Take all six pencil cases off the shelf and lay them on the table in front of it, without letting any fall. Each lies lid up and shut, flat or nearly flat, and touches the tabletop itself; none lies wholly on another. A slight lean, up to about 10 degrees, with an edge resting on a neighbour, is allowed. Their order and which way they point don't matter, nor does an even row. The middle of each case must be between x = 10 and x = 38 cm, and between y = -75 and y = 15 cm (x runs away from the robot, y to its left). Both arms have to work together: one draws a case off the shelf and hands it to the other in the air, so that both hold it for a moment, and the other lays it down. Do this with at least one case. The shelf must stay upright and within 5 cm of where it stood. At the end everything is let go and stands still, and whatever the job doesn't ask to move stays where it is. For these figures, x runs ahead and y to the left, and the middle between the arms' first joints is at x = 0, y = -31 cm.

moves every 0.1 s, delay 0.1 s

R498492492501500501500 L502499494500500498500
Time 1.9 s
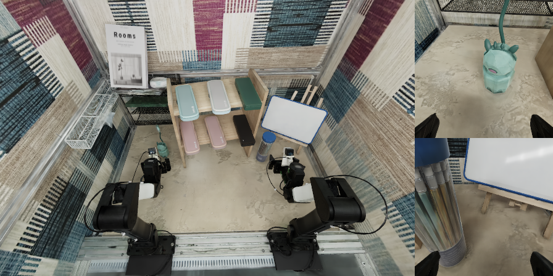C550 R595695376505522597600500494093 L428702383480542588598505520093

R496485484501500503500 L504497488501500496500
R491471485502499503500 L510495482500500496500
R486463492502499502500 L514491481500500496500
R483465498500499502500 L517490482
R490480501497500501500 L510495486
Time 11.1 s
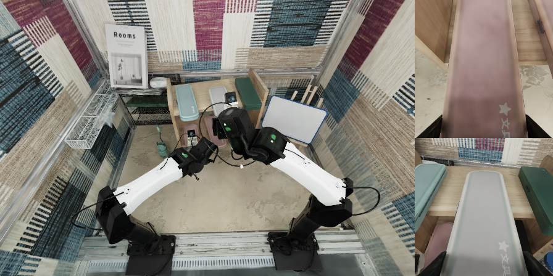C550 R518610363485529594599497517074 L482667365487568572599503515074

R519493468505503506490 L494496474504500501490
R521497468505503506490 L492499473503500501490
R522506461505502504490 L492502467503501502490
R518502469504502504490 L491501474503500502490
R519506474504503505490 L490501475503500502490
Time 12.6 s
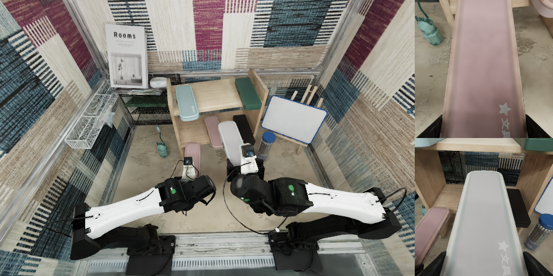C550 R529632332482526595598500519074 L480671337498565576600501501074

R514530491500503502490 L479516488502497502490
R515530492500503502490 L480517492501496502490
R516531493501504503490 L479519494501496501490
R517539492501504502490 L477524494501496502490
R514529494501503502490 L481519495501496501490
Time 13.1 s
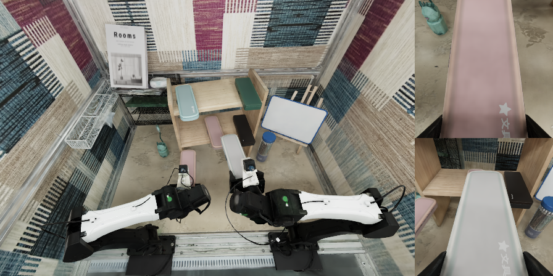C550 R533650328483529594598499518074 L473680333496567574600503503074

R512528495501504503490 L483519497501496500490
R513530496502504504490 L483521499500495499490
R514538496502504503490 L479526499500495499490
R513530497502504502490 L483521498500496499490
R512527499502504504490 L486522498499497499490
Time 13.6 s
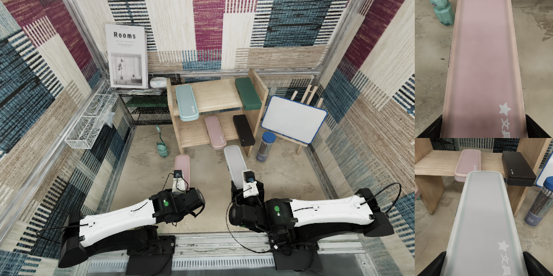C550 R535665325485531594599498516074 L467688332492568573600504508074

R510530500502505504490 L486523499499497499490
R512541500502505502490 L483528499499496500490
R510531500502504501490 L486523498
R510531501502505502490 L488523499500498500490
R509532502502505503490 L488524500500498500490
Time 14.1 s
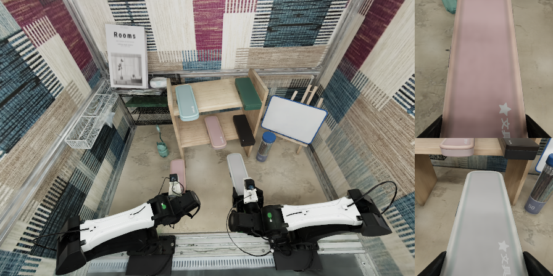C550 R537676325488533594599500513074 L463695332490569572599503512074

R511541502502505501490 L485529500499497500490
R511532502503505500490 L488523500
R509530502503505502490 L490522501
R509532503503505503490 L491524502501499499490
R512540504503505501490 L489529502500498500490
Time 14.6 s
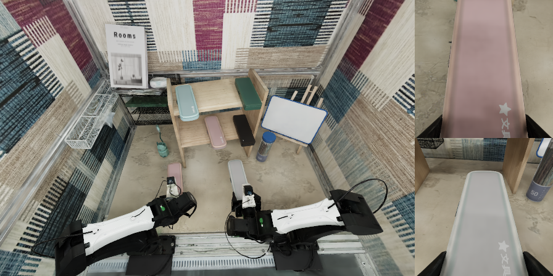C550 R538692325491534594600501509074 L458704332487570570599503516074

R512531504503505501490 L491524501
R510529504503505502490 L494523502501499500490
R508529504503505504490 L495524503
R511533504502504501490 L493527502501499500490
R512530504502504501490 L494524502
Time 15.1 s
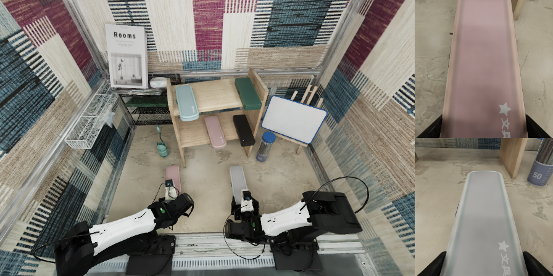C550 R540707325496535594600499504074 L454714333484570569598503519074

R509517503503503502490 L498514502
R507513502503502502490 L500512502
R508513502503502501490 L499511501
R510514502502502499490 L497513499
R511512502502502498490 L496513498
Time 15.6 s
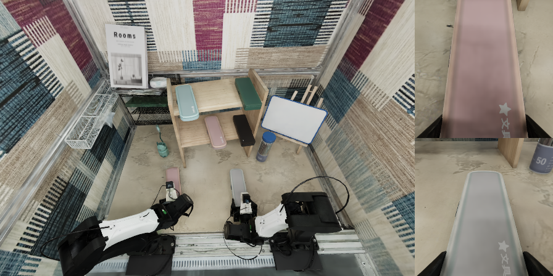C550 R540715326497535594600502503074 L454719334485570569598503519074

R511509502502502499490 L496511498500499500490
R512509501502501498490 L496510499
R513507501502501497490 L496508498
R513507501502501497490 L495509497
R512507501502501497490 L495510497
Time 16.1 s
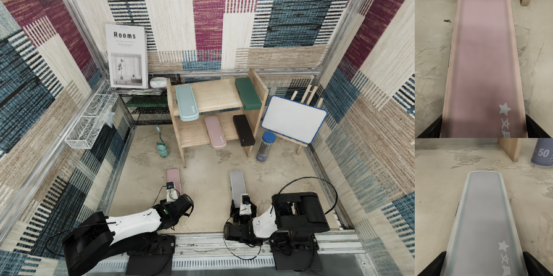C550 R540718326496534594600504502074 L455720335485570569598502519074

R512507501502501496490 L494510496
R513505501502501496520 L494508496500500501519
R513504501501501496520 L495506497500500501519
R513504500501501495518 L495505496500500501518
R514504500501501495500 L494506495
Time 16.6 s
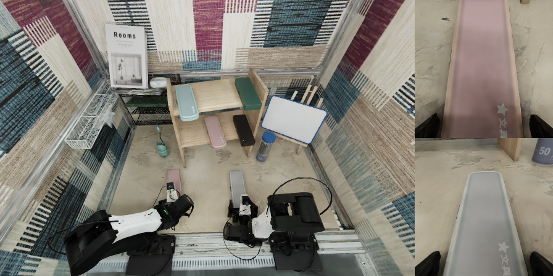C550 R539719326496533594600506502092 L455721335486570570598501519092

R514503500501501494500 L493506495
R512502500501501495500 L494505496
R508500501501500496500 L496502498
R506499501
R504499501
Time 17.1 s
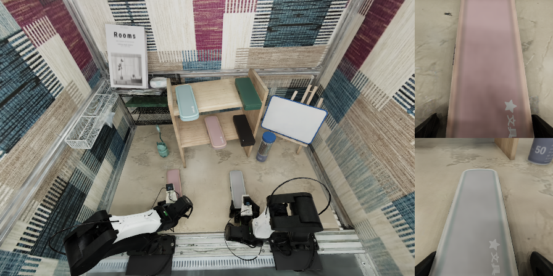C550 R543720326498533594600502501092 L453723334485571569598503519092

R500498501
R498498501
R498498500
R498498500
R498499500
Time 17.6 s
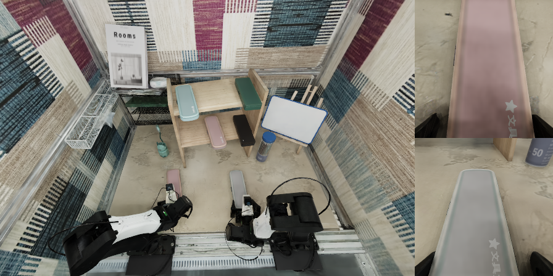C550 R543720326499533595600501501092 L453723334485571569598503519092

R498499500
R498499500
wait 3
R497488500 L501495500
R495476501 L502489500
R496455505499501501500 L504478501
R501441508498502499500 L506467503501499500500
R506435514496502496500 L509459506502499500500
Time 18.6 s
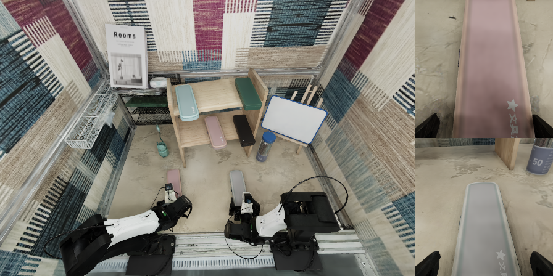C550 R540707328497531595600509500092 L454718334484570570598502519092

R508437516495501491500 L507459505502499501500
R508444519492500488500 L511462506502499503500
R505447520490498487500 L517462508502499503500
R503448521489496488500 L530460514503499503500
R502447522489495490500 L538459518504499502500
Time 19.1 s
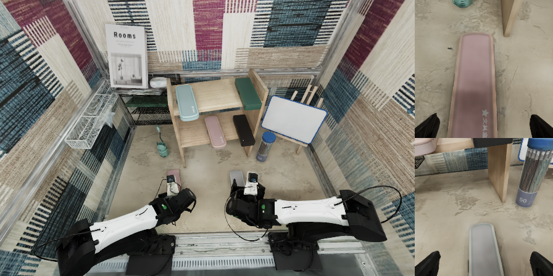C550 R542678337504534594599509493092 L461702339485566574598501519092

R501447522490493492500 L545460521506499502500
R499447523490492493500 L546460522507499502500
R498446524490491494500 L548457523508498501500
R497445525490491495500 L549457524508498501500
R496446525491490496500 L549458524508498501500
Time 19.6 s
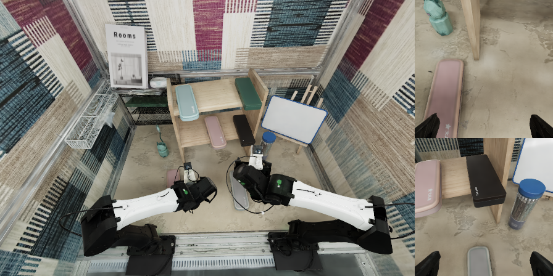C550 R545651349505539592600506492092 L481687348483560578598503519092

R494450525491489495500 L548459525507498501500
R494452525491488495500 L547459526505498502500
R494450526492487496500 L547460527504498502500
R495450527493487497500 L546461528502498502500
R495450527494486497500 L544463528500499503500
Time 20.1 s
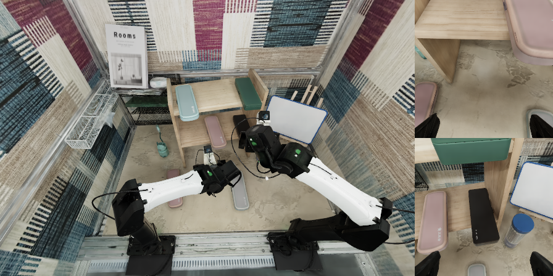C550 R548624362502542591600504496092 L502671361482554582598500521092

R493457524495486497500 L537468525499499503500
R492464520495486497500 L531473522499500504500
R489484510495487497500 L515487512498500505500
R488499503495489498500 L504497505497500506500
R488510498494491499500 L497504499497500506500
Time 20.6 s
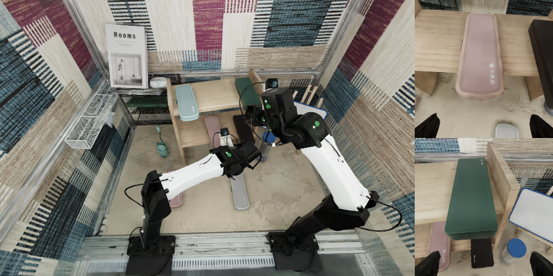C550 R550608371497542590600501503092 L515660369483553583598499521092

R488508500496493500500 L499504500498500505500
R488505501497494502500 L501502501499500503500
R488502502499495502500 L502502501
R490501502499496502500 L502501501
R494499502500498502500
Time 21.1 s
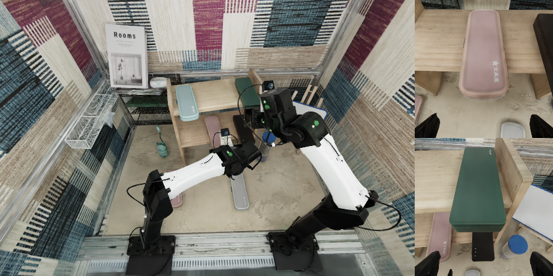C550 R548610370493546588600500508092 L514661369481554582598503521092

R496497501
R499497500
R500497500
R500498501
R500498501
R500498500
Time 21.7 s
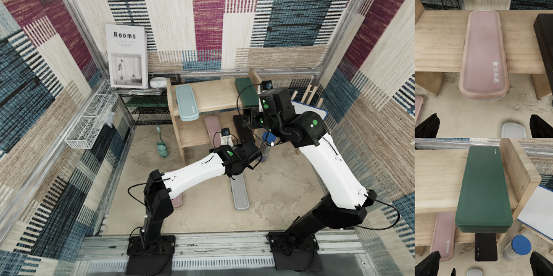C550 R547610371491546588600501509092 L514661369480554582598503521092

hold
hold
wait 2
R501499512 L497511509
R500499523 L494521518500499500500
R499500524 L493524519
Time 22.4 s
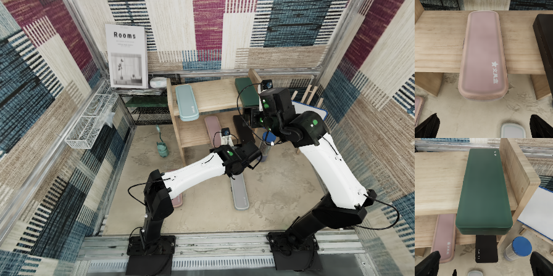C550 R548609373492545589600502508092 L514663371480553582598504522092

R495505525 L493519523
R493508521499497499500 L498512523
R494505521 L499511523
R495504519 L499514520498502498500
R495502513 L502514512497503499500
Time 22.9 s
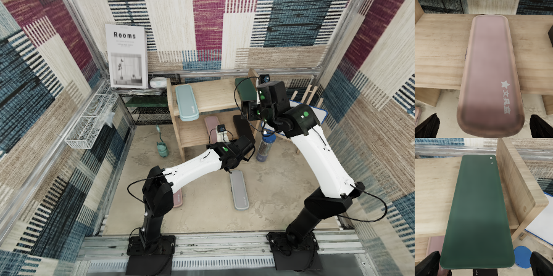C550 R548611381493546589600502507092 L510665380477552582597503525092

R495501510 L503513509497503499500
R495501509 L504513508497503499500
R496501510 L502512509497503499500
R496503510 L501511510497502499500
R496504510 L501510509498502498500
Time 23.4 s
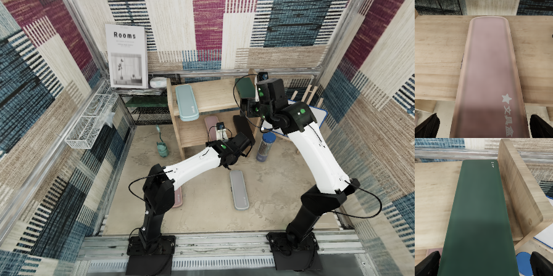C550 R547611385492545589600502507092 L509667384477552582597504524092

R496503510 L502510509498502498500
R496502509 L503508508498502497500
R497502506 L503508505498502498500
R497502504 L504507503498502498500
R497502503 L505506501498502497500
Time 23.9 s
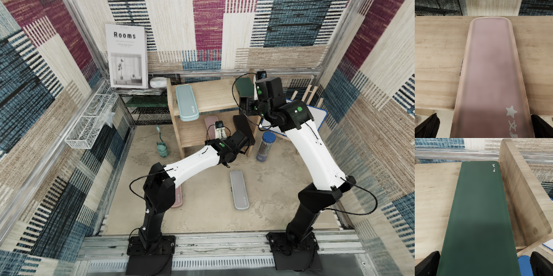C550 R547612388492545589600502508092 L508668387477552582597505524092

R497502502 L505505501498502497500
R497502502 L505505501499502497500
R498502502 L505504501499502497500
R499502502 L504504501499502498500
L501504500
